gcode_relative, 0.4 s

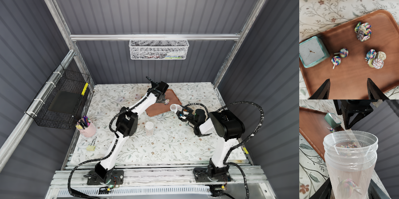R 420 -172 80, 81 55 -21, 51 -47 72, 54. L 507 -19 94, 55 -7 -83, -8 -100 3, 56. Camera -123 55 876, 63 -1 -78, -2 -100 0

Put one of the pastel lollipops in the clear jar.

T1 G91 G1 X0.0 Y0.0 Z0.0 A0.0 B0.0 C0.0 S39.9
T2 G91 G1 X4.5 Y-0.1 Z-10.7 A0.4 B0.0 C1.0 S56.5
